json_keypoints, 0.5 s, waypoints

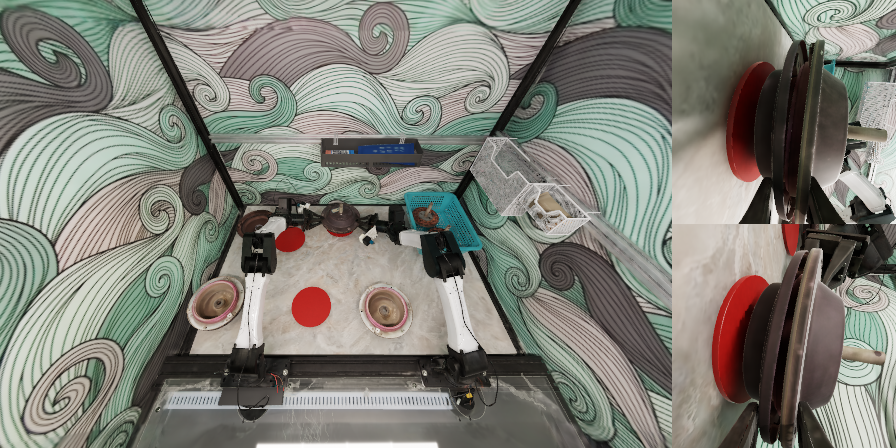R 577 -51 59, 40 88 -26, 11 23 97, 25. L 593 132 63, 22 -94 -26, 7 -25 97, 25. Camera -55 60 795, 65 0 -76, 0 -100 0
{"right": {"points": [528.8, -156.5, 90.0, 574.9, -56.4, 37.4, 579.7, -45.9, 81.0]}, "left": {"points": [566.2, 244.6, 93.9, 594.6, 126.3, 84.3, 591.3, 137.6, 40.8]}}

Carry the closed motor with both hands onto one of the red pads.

{"right": {"points": [522.6, -145.4, 76.8, 571.8, -43.3, 36.2, 574.1, -38.6, 55.5]}, "left": {"points": [566.0, 245.4, 77.5, 592.4, 130.0, 55.8, 591.0, 135.0, 36.5]}}
